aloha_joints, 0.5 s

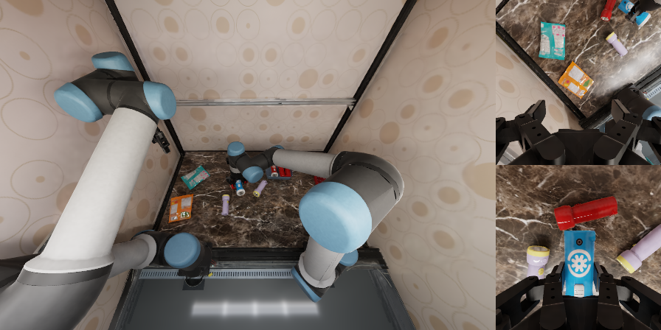R joints -145 -77 111 -125 -90 20, 355 104 134, 1 0 -100, 25 -97 0, 34. L joints -188 -113 93 -70 -90 33, 319 396 468, 0 0 -100, -65 -76 0, 85. Camera -127 56 884, 64 -1 -77, -1 -100 0
[-3.275, -1.966, 1.616, -1.218, -1.569, 0.573, 1.00, -2.537, -1.337, 1.940, -2.181, -1.569, 0.348, 0.40]

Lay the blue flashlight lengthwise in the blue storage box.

[-3.275, -1.966, 1.616, -1.218, -1.569, 0.573, 1.00, -2.874, -1.146, 1.683, -2.105, -1.567, 0.182, 0.00]
